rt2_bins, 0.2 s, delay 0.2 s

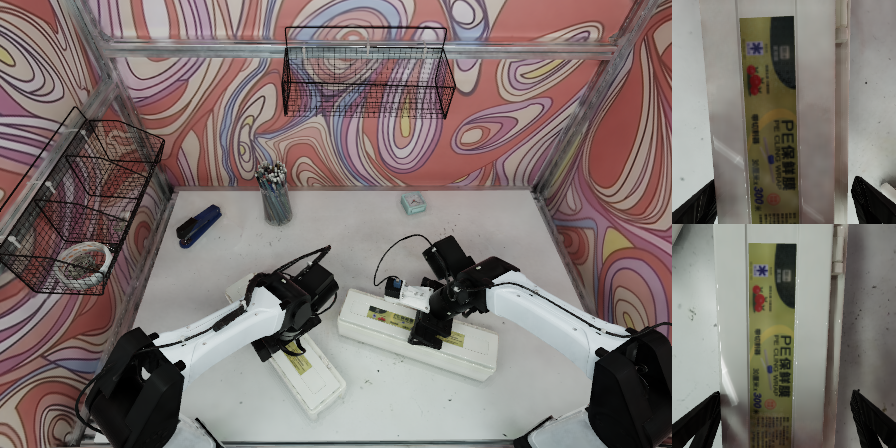R 262 -118 98, 12 34 -93, 95 -31 1, 94. L 239 174 90, 26 23 -94, 61 -79 -2, 93. Camera -114 56 880, 64 0 -77, 0 -100 0

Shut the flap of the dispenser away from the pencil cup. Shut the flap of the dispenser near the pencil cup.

0 124 125 148 128 128 128 0 125 131 149 128 127 128 0
